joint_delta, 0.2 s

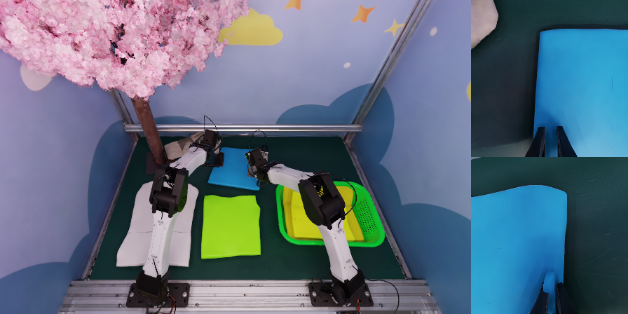R joints 32 130 95 -18 23 37, 507 -67 25, 65 -6 -76, -19 -98 -9, 9. L joints -15 138 111 -33 5 -8, 554 133 24, 46 -21 -86, -20 -97 13, 14. Camera -120 54 879, 64 -1 -77, 0 -100 1

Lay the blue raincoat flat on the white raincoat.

R500500495503490488491 L504506491484487503486
